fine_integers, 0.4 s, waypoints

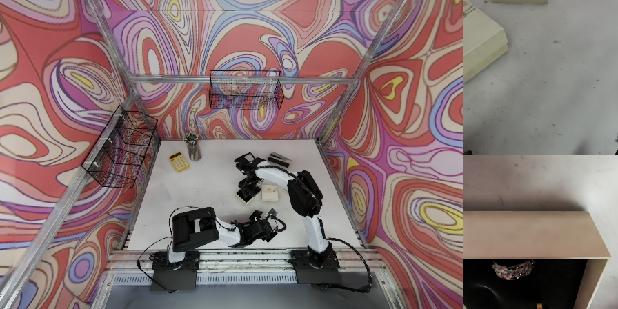R 293 -17 42, -16 15 -98, -72 -69 1, 2. L 161 -117 43, 53 -62 -58, -78 -63 -4, 91. Camera -112 67 907, 63 -1 -78, -1 -100 0
29330,-1712,4223,-28030,12033,3133,200,16132,-11702,4265,22511,-11067,11922,9068

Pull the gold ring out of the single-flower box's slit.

29330,-1712,4224,-28030,12032,3133,0,17201,-13045,7516,21813,-9799,13124,9140
